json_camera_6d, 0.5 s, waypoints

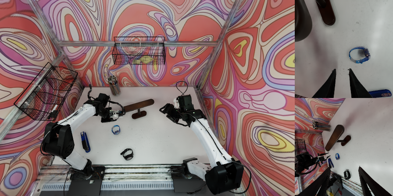R 108 94 780, -55 6 83, 68 62 40, 65. L -256 151 902, 22 46 86, 5 88 -48, 29. Camera 899, 0 -63 -78
{"right": {"position": [0.108, 0.094, 0.780], "rotation": [0.486, -0.785, 0.384, 0.676, 0.617, 0.403], "gripper": 0.065}, "left": {"position": [-0.256, 0.151, 0.902], "rotation": [0.975, -0.145, -0.167, 0.049, 0.877, -0.477], "gripper": 0.029}}

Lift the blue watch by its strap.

{"right": {"position": [0.096, 0.094, 0.763], "rotation": [0.480, -0.751, 0.453, 0.639, 0.653, 0.406], "gripper": 0.064}, "left": {"position": [-0.250, 0.160, 0.893], "rotation": [0.981, -0.063, -0.185, -0.050, 0.834, -0.550], "gripper": 0.028}}
